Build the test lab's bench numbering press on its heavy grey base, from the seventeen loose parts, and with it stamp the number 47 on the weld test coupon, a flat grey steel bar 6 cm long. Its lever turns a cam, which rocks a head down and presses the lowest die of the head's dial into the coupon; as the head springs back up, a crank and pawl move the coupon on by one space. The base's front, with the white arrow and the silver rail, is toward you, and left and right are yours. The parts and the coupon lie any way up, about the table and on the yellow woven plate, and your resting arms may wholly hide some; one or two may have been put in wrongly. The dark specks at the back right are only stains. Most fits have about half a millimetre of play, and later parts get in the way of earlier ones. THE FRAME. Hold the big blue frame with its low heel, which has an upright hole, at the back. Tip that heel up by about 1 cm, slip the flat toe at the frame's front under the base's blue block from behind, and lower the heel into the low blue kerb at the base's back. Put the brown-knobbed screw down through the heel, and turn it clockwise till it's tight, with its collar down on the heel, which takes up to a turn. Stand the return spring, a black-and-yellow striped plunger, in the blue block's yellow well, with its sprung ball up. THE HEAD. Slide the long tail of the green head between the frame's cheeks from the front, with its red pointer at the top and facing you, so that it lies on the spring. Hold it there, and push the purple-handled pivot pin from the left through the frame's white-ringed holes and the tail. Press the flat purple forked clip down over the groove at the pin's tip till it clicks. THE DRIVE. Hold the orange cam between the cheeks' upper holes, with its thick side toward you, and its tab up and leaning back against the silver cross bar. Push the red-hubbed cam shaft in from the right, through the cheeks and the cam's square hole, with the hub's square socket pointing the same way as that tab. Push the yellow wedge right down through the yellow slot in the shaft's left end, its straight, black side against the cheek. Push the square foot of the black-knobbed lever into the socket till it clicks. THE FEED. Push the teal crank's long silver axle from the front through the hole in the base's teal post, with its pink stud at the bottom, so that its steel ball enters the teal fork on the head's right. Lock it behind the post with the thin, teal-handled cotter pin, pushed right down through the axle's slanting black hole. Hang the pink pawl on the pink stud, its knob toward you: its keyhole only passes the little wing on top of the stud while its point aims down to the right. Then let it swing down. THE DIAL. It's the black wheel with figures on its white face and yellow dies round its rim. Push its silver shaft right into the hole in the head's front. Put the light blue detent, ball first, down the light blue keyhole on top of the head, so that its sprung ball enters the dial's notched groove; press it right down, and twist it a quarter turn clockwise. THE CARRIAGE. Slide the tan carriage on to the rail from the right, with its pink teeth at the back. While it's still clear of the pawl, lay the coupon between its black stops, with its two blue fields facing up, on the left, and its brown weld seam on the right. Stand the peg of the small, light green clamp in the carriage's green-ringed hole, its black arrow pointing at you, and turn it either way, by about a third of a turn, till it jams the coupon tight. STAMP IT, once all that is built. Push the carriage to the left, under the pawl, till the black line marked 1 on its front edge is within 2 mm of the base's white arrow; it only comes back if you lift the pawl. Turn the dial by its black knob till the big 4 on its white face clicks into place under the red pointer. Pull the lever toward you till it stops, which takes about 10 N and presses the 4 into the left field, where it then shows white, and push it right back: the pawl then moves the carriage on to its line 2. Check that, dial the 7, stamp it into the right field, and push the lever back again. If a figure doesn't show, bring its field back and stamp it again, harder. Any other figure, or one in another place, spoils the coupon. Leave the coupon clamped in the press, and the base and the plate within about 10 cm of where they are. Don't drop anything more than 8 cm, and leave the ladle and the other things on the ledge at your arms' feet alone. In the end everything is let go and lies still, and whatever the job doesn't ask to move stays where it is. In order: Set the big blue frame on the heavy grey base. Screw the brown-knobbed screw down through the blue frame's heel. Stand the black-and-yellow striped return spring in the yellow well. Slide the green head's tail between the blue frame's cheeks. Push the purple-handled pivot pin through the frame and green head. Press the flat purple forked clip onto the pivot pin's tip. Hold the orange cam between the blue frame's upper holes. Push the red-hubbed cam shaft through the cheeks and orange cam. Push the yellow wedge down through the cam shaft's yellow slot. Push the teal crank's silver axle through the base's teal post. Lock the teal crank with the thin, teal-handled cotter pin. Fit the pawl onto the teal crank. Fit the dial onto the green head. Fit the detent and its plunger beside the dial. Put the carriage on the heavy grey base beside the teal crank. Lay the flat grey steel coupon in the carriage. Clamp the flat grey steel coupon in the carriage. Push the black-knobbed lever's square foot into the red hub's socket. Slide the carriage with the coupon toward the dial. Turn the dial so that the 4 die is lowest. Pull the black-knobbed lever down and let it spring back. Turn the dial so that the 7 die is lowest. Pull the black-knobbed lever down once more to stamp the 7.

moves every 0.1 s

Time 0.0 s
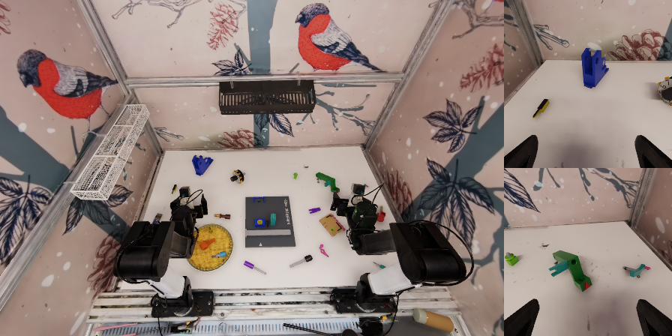C550 R597696374512528595599501487089 L433695374489524596599504510089

L499496504498502500476
L499492509495505501476
L498486517493508501488
L498478525493510501500
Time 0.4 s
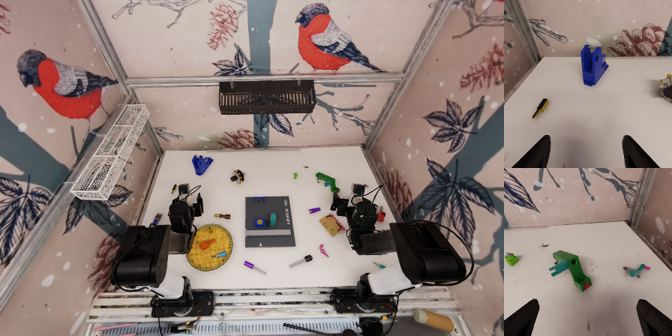C550 R597696374512528595599501487089 L432695375491529595600504508066

L499483532490513502500
L501492534486515502500
L501498538485516502500
L501507539483516502500
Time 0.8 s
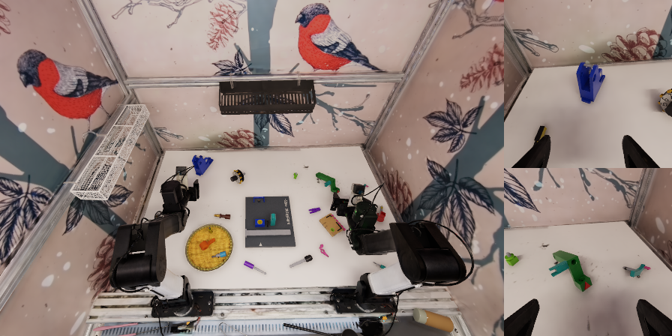C550 R597696374512528595599501487089 L430687390502537593600506496066

L502513529485514501500
L501513528485514501500
L500511531486514501500
L499507532489512501500
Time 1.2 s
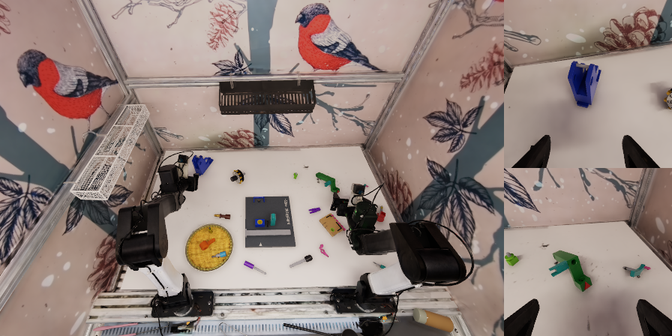C550 R597696374512528595599501487089 L429690399510548587599505485066

L499508533489513501500
L500512529488513501500
L500511524489511501500
L500512518490511500500
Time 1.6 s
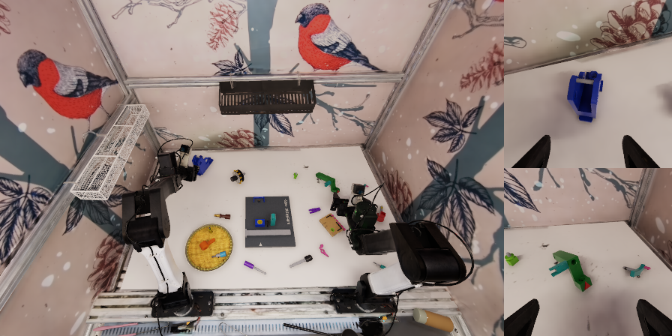C550 R597696374512528595599501487089 L427693412518557581597505475066

L500512513490510500500
L500509512492509500500
L500509510493508500500
L501508507493508499500
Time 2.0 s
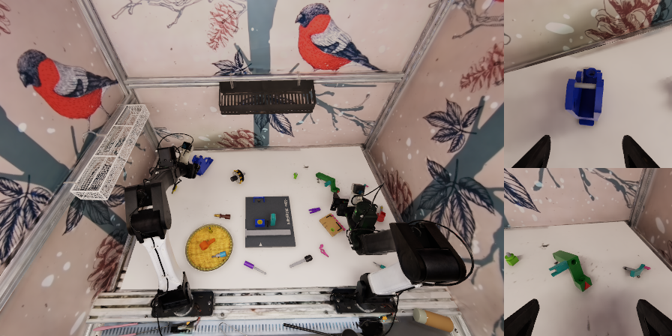C550 R597696374512528595599501487089 L427696416523563574595504468066

L500507507494507499500
L499506506495506499500
L500506504495506499500
L501505504496506499500
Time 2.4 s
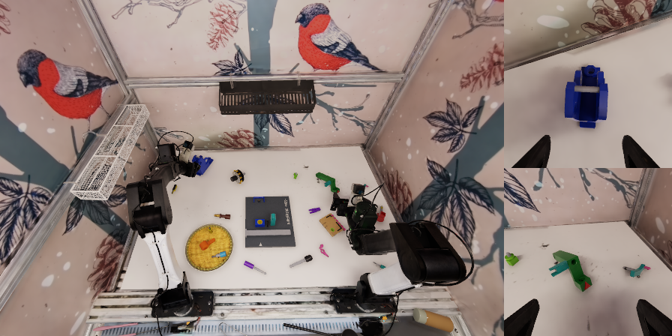C550 R597696374512528595599501487089 L427699419526567569593502463066

L501505505496506499500
L500506504496506499500
L500504503497505499500
L500502500498504499500
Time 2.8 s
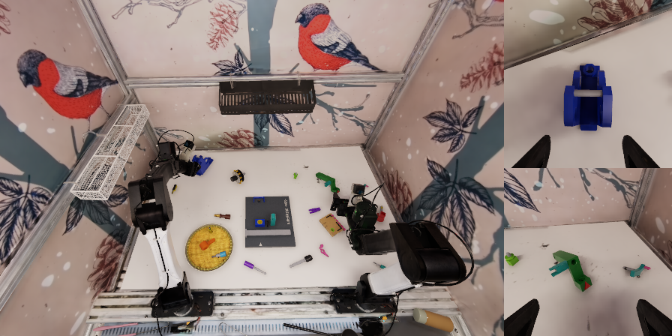C550 R597696374512528595599501487089 L427701421528569566592501460066

L500499499499503498500
L500497500
L500497501
L500497501
